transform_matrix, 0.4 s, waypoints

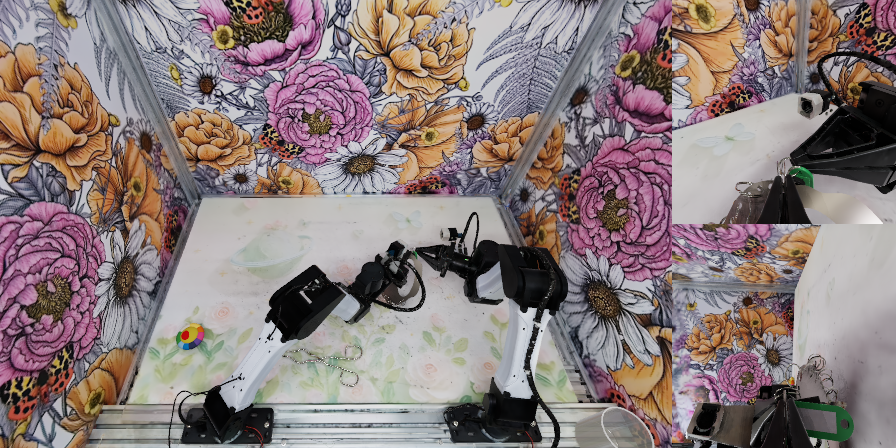R 431 -194 90, 41 91 -3, 3 -5 -100, 2. L 420 -153 90, 71 -71 0, -71 -71 0, 3. Camera -138 58 886, 65 0 -76, 0 -100 0
right matrix: 0.912 0.030 0.409 0.431 -0.408 -0.047 0.912 -0.194 0.047 -0.998 -0.031 0.090; gripper: 0.002
left matrix: 0.005 -0.707 0.707 0.420 -0.001 -0.707 -0.707 -0.153 1.000 0.003 -0.004 0.090; gripper: 0.003

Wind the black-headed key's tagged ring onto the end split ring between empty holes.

right matrix: 0.904 0.022 0.427 0.434 -0.425 -0.048 0.904 -0.195 0.040 -0.999 -0.034 0.088; gripper: 0.000
left matrix: 0.004 -0.708 0.706 0.421 -0.002 -0.706 -0.708 -0.154 1.000 0.002 -0.004 0.090; gripper: 0.001
